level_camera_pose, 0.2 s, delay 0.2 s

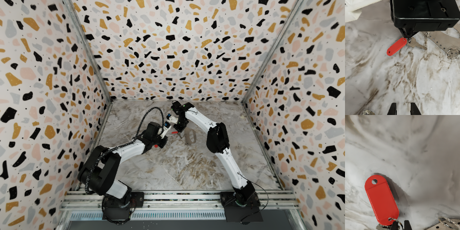R 68 838 565, -10 99 5, 58 2 81, 7. L -24 781 472, 48 69 55, 75 0 -66, 15. Camera 874, 2 76 64, 100 -3 0
R517710391490599505558502581007 L494695368548569555575500434015

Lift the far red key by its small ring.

R517707391488599506558502582003 L494695368548569555576500434014
